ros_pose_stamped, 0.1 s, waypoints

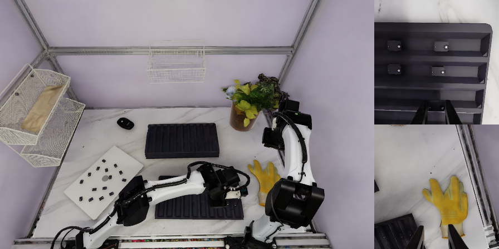R 331 -410 213, 28 -9 -96, -30 -95 0, 27. L 166 -204 48, 1 -29 -96, -100 3 -2, 17. Camera -121 -55 905, 63 -2 -77, -2 -100 0
right_pose: {position: {x: 0.3312, y: -0.4100, z: 0.2125}, orientation: {x: 0.977, y: -0.152, z: 0.145, w: 0.024}}
right_gripper: {position: 0.0272}
left_pose: {position: {x: 0.1656, y: -0.2042, z: 0.0484}, orientation: {x: 0.688, y: -0.711, z: 0.109, w: 0.098}}
left_gripper: {position: 0.0168}

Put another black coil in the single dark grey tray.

right_pose: {position: {x: 0.3307, y: -0.4095, z: 0.2121}, orientation: {x: 0.978, y: -0.150, z: 0.147, w: 0.024}}
right_gripper: {position: 0.0267}
left_pose: {position: {x: 0.1656, y: -0.2022, z: 0.0304}, orientation: {x: 0.693, y: -0.709, z: 0.095, w: 0.093}}
left_gripper: {position: 0.0018}
